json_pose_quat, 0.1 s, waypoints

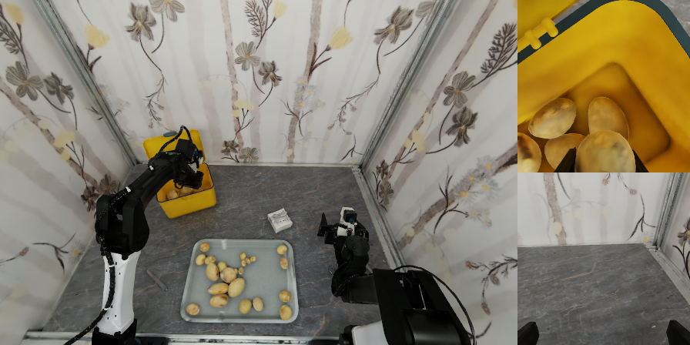R 366 -327 131, 98 -10 -15, -10 -100 1, 95. L 544 217 94, 38 -5 -92, -22 -97 -4, 37. Camera -44 -50 803, 68 0 -73, 1 -100 1
{"right": {"position": [0.366, -0.327, 0.131], "rotation": [0.036, 0.758, -0.033, 0.651], "gripper": 0.095}, "left": {"position": [0.544, 0.217, 0.094], "rotation": [0.003, 0.974, -0.114, 0.195], "gripper": 0.037}}

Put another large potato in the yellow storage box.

{"right": {"rotation": [0.036, 0.757, -0.033, 0.651]}, "left": {"position": [0.554, 0.218, 0.118], "rotation": [0.010, 0.964, -0.118, 0.237], "gripper": 0.032}}
